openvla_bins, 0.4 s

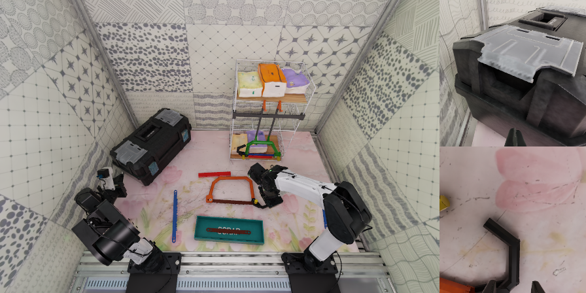R 232 247 868, 23 54 81, 35 73 -58, 31. L -441 136 845, 2 -61 79, 100 -2 -4, 0. Camera 894, 1 -63 -78

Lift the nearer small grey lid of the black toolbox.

128 128 128 128 128 128 88 128 122 135 128 128 128 0
